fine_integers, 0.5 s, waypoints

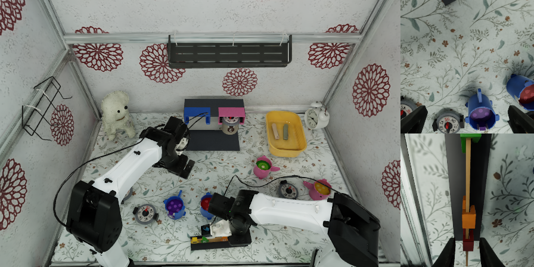R 125 -61 55, -1 -2 -100, 100 6 -1, 32. L 331 145 157, 23 -10 -97, -43 -90 -1, 94. Camera -124 62 897, 64 -1 -77, -2 -100 0
12528,-6138,5458,21538,22790,-291,3195,33145,14493,15657,29917,-6764,3835,9431

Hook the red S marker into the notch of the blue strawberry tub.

12585,-5675,5456,21506,22885,-46,3240,33150,14491,15664,29912,-6763,3854,9522
